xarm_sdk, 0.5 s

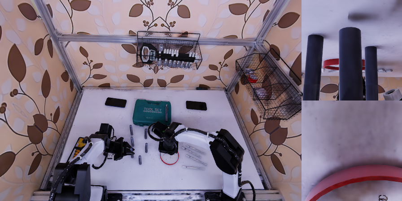R 238 -31 20, -1 -1 -100, -17 -99 1, 4. L 216 165 83, 6 -75 -66, 100 9 -1, 13. Camera -107 92 909, 63 -3 -77, -2 -100 3
right.set_servo_cartesian([238.1, -31.1, 20.4, 179.2, 0.7, -9.7])
right.set_gripper_position(35)
left.set_servo_cartesian([216.4, 164.6, 82.9, -179.5, 49.0, 95.4])
left.set_gripper_position(120)

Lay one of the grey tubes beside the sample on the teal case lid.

right.set_servo_cartesian([246.4, -34.0, 78.3, 188.3, -6.1, -4.3])
right.set_gripper_position(0)
left.set_servo_cartesian([224.0, 141.8, 130.1, -208.6, 42.8, 66.6])
left.set_gripper_position(0)
